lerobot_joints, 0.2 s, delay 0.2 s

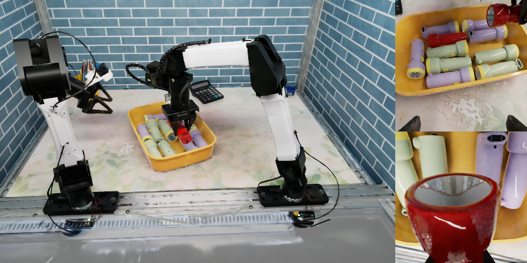R joints 60 113 100 -78 0 40, 183 18 129, -1 -1 -100, 34 -94 0, 36. L joints 19 91 71 -80 51 103, 271 255 182, 13 -78 -62, -99 -17 0, 80. Camera -596 13 664, 82 -5 -57, -6 -100 1
{"right_j1.pos": 60.4, "right_j2.pos": 112.6, "right_j3.pos": 100.1, "right_j4.pos": -77.7, "right_j5.pos": 0.2, "right_j6.pos": 40.3, "right_grip.pos": 38, "left_j1.pos": 18.6, "left_j2.pos": 91.0, "left_j3.pos": 70.9, "left_j4.pos": -79.8, "left_j5.pos": 51.4, "left_j6.pos": 103.0, "left_grip.pos": 85}

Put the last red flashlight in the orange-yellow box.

{"right_j1.pos": 57.7, "right_j2.pos": 117.2, "right_j3.pos": 98.4, "right_j4.pos": -71.5, "right_j5.pos": 0.1, "right_j6.pos": 37.1, "right_grip.pos": 0, "left_j1.pos": 18.4, "left_j2.pos": 90.6, "left_j3.pos": 70.7, "left_j4.pos": -79.5, "left_j5.pos": 51.1, "left_j6.pos": 102.4, "left_grip.pos": 86}
